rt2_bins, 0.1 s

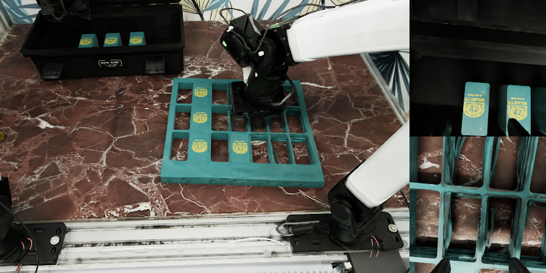R 254 -162 69, 31 1 -95, 5 -100 1, 52. L 549 263 136, 56 0 -83, 12 -99 8, 55. Camera -201 -38 563, 62 -3 -78, -4 -100 1

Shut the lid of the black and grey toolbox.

0 131 137 129 130 121 133 115 126 128 131 123 124 132 101
